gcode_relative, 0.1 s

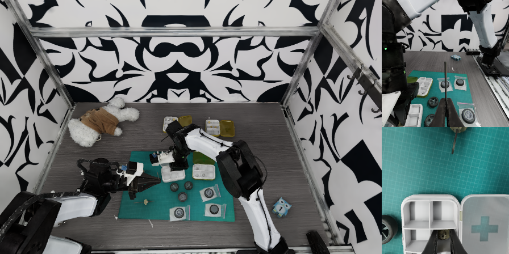R 349 21 28, -7 32 -94, 98 18 -1, 13. L 227 66 167, 7 -99 -8, -100 -7 1, 1. Camera -109 -33 892, 62 -3 -79, -2 -100 2

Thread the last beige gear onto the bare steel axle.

T1 G91 G1 X-0.3 Y-0.1 Z0.1 A0.0 B0.0 C0.0 S12.0
T2 G91 G1 X0.0 Y0.0 Z0.0 A0.0 B0.0 C0.0 S0.0
